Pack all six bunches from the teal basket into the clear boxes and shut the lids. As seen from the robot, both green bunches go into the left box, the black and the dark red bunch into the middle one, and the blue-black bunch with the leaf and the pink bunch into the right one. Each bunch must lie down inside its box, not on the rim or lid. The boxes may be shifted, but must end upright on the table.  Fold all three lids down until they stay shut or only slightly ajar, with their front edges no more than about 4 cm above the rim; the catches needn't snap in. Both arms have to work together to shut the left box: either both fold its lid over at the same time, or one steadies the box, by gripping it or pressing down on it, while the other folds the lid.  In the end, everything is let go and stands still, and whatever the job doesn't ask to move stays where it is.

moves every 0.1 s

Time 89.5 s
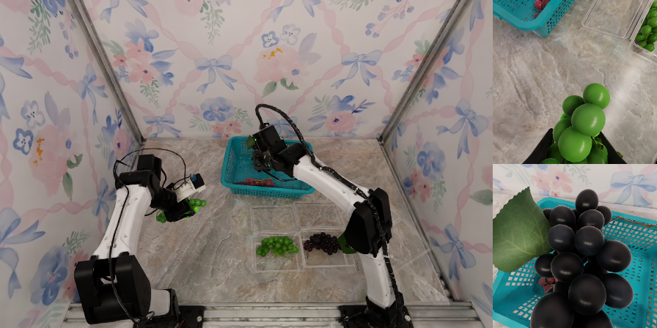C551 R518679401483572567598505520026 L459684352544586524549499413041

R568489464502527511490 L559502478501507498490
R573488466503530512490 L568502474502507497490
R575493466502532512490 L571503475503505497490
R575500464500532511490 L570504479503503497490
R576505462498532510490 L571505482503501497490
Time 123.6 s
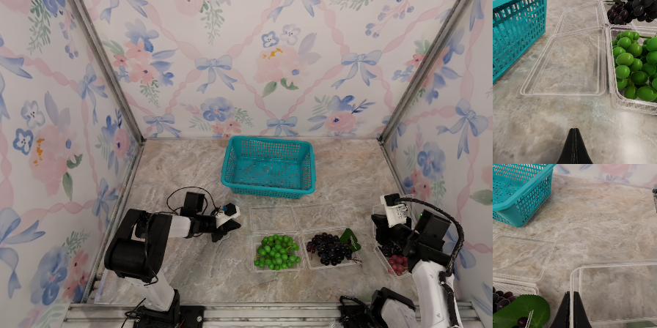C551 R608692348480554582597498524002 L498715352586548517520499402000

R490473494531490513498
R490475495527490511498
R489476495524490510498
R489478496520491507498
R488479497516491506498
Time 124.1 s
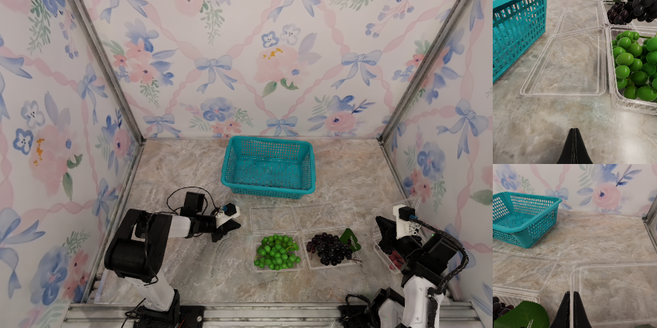C551 R610689346475530592597502526002 L498715352586548517520499402000

R488481498512491504498
R489483499509492502498
R490486499507493501498
R491488499506494500498
R492488499505495500498
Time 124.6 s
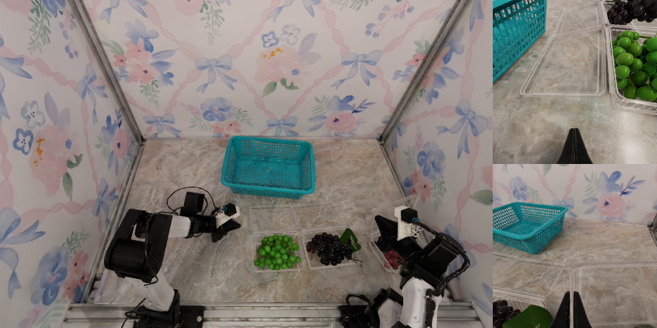C551 R608687345470524592595505530002 L498715352586548517520499402000

R494489500505496499498
R496491500504498498498
R499493501503499497498
R500496501502500497498
R502498501502500497498
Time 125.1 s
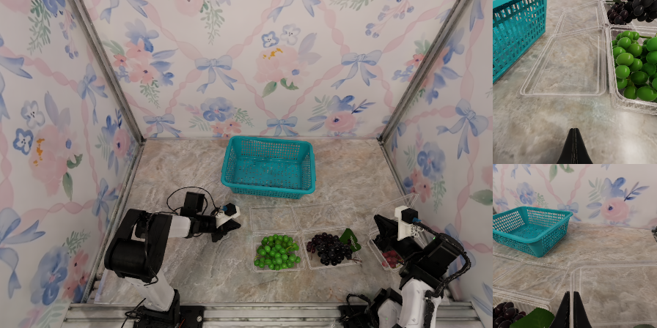C551 R607685345467521592594505533002 L498715352586548517520499402000

R502498501
R502499501
hold
hold
hold
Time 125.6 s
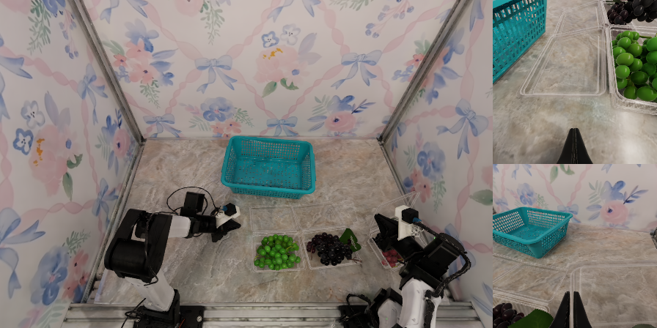C551 R607684345467520592594503533002 L498715352586548517520499402000

hold
hold
hold
hold
R501502497499501500509
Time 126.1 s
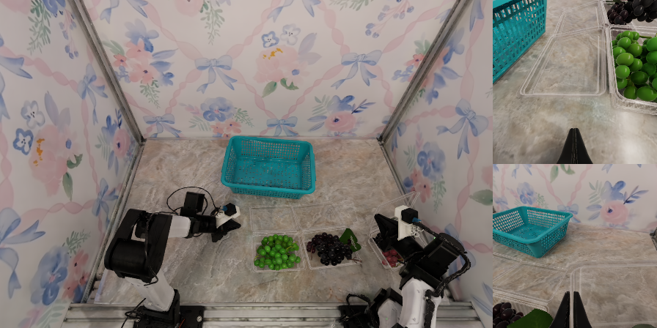C551 R607685345467520592594502533002 L498715352586548517520499402000

R503503493
R504504489
R503505486
R500505489498499503500
R497503491498498503500
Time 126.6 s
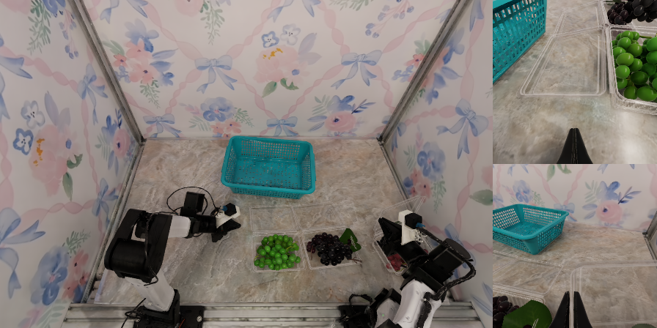C551 R609685342470520593595499531003 L498715352586548517520499402000

R496502494498497503527
R497501494498498503527
R499498492496499502515
R500496490494499502500
R501492488490498500500
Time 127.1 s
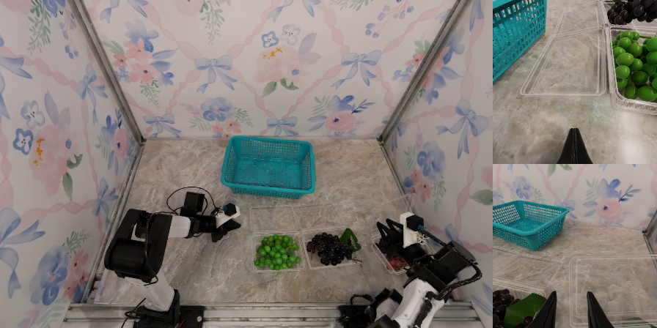C551 R611685340470523593595497531029 L498715352586548517520499402000

R498493486487498500500
R495494484483497500500
R493496482481498500500
R494492481475499498500
R495488479470500496500
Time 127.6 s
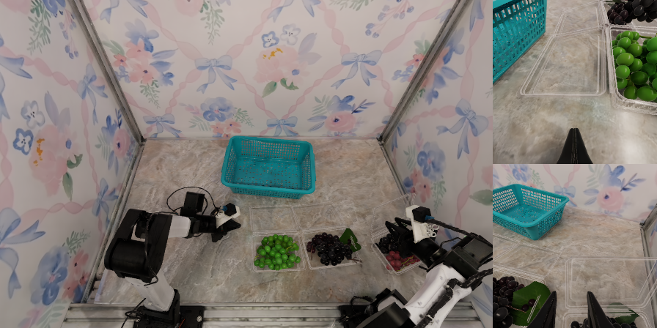C551 R613677337472540587594493533029 L498715352586548517520499402000

R495481483465500495500
R493479486461501495500
R493484495458503496500
R497489501457507495500
R501501517455510494500
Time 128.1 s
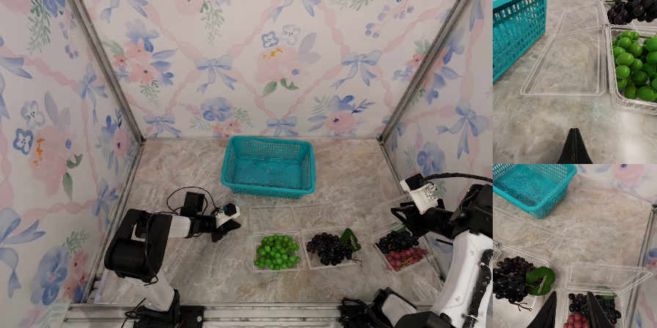C551 R611664342475573564590493543029 L498715352586548517520499402000

R506507530454513491500
R510513538457514488500
R515514537461515485500
R520528524466514484500
R522539515469512484500
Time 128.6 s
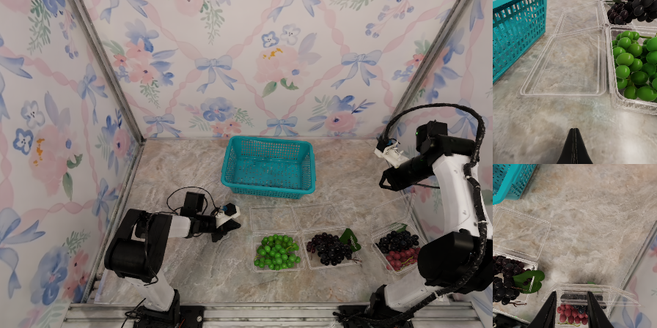C551 R614670365490596527592498540029 L498715352586548517520499402000

R521546503471510487500
R519542500474508489500
R513523494483506492500
R507506490490504495500
R503495487494503497500
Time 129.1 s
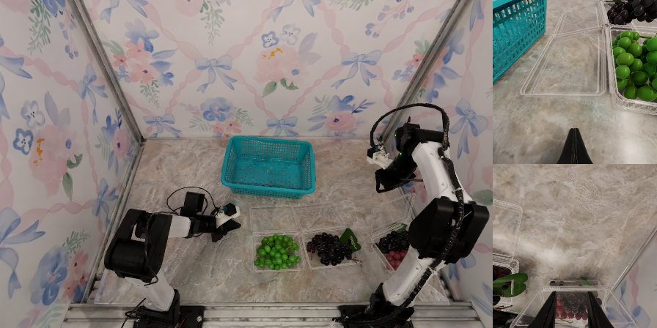C551 R619684370501600507593497536029 L498715352586548517520499402000

R501494488495503498500
R500494488495503498500
R499495487495503499500
R499496489495502499500
R499498491496502500500
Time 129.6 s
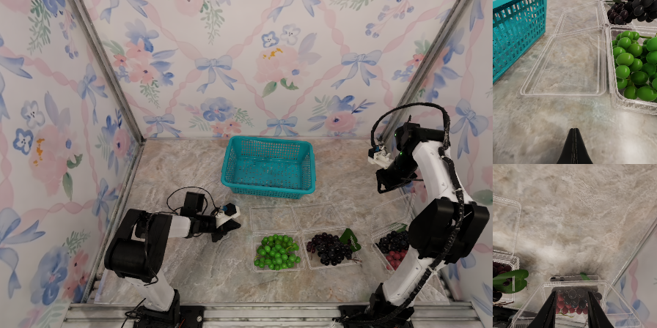C551 R620683368503600504594496534029 L498715352586548517520499402000

R499498494
R499500496
hold
hold
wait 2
R510512487496499499500
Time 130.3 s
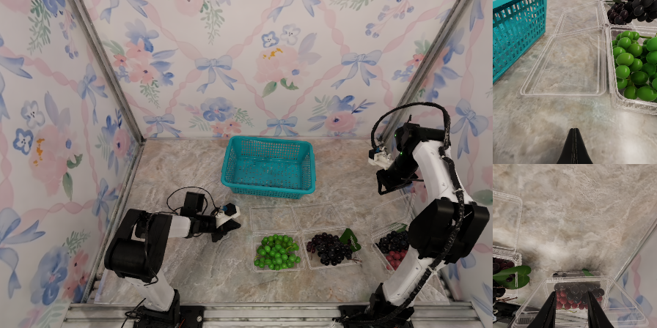C551 R619682366502600502594497533029 L498715352586548517520499402000

R519523473491499498500
R523514460493498499500
R525497455498498499500
R524485452503497500500
R522486449504496501500
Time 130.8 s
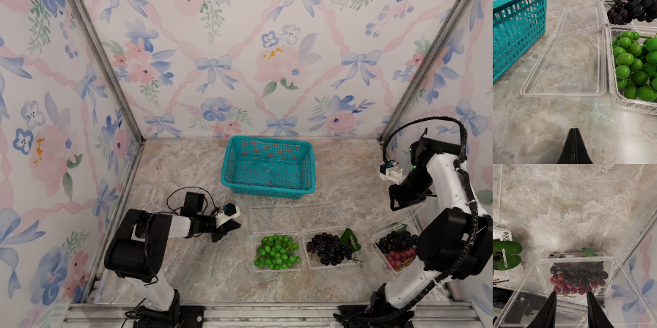C551 R627684351502600496595499531029 L498715352586548517520499402000

R520502447503496503500
R519517447503495503500
R516530454503495503500
R515536461504494502500
R513540473504494501500
